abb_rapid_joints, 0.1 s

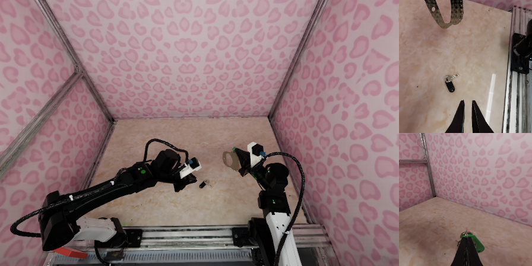R joints -5 33 28 5 -39 2, 265 -224 295, 83 55 -1, 55 -83 -3, 1. L joints -53 78 60 -26 19 11, 190 -35 192, 15 -74 -66, -96 -27 9, 10. Camera -118 -65 885, 64 0 -77, -1 -100 -1
T_ROB_R: MoveAbsJ [-5.2,33.3,28.3,5.4,-39.0,1.9], vmax, fine, tool0;
T_ROB_R: g_MoveTo 1.4;
T_ROB_L: MoveAbsJ [-52.6,77.9,60.3,-26.4,19.3,11.1], vmax, fine, tool0;
T_ROB_L: g_MoveTo 9.8;

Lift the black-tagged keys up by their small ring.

T_ROB_R: MoveAbsJ [-9.6,37.1,26.9,10.5,-35.1,0.9], vmax, fine, tool0;
T_ROB_R: g_MoveTo 0.0;
T_ROB_L: MoveAbsJ [-54.7,85.5,66.9,-33.0,13.5,8.1], vmax, fine, tool0;
T_ROB_L: g_MoveTo 9.7;
